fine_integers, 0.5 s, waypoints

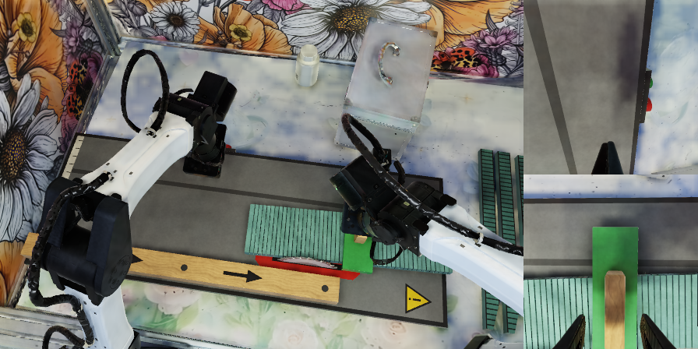R 264 -129 133, 40 -2 -92, -11 -99 -3, 47. L 390 168 100, 23 -1 -97, 96 -14 23, 0. Camera -37 37 896, 45 3 -89, 3 -100 -2
26420,-12907,13332,-30650,1781,-6435,4729,38993,16798,9979,22393,19471,2520,0

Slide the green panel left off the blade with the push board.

26670,-13292,13243,-30858,1829,-6875,4756,39887,16632,8689,22321,19752,1881,0
